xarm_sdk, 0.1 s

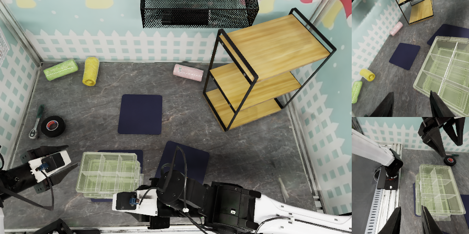R 76 76 282, 6 83 -55, 99 -1 10, 28. L 196 254 259, 60 -61 -52, -80 -43 -42, 50. Camera -5 -3 863, 47 -5 -88, -2 -100 4
right.set_servo_cartesian([76.0, 76.2, 281.7, 169.6, -56.0, 98.1])
right.set_gripper_position(253)
left.set_servo_cartesian([196.0, 254.2, 259.4, -141.2, -48.2, -93.0])
left.set_gripper_position(458)

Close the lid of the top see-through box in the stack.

right.set_servo_cartesian([75.1, 40.9, 276.3, 166.0, -52.9, 102.0])
right.set_gripper_position(259)
left.set_servo_cartesian([199.3, 237.1, 283.7, -142.3, -48.3, -90.6])
left.set_gripper_position(459)
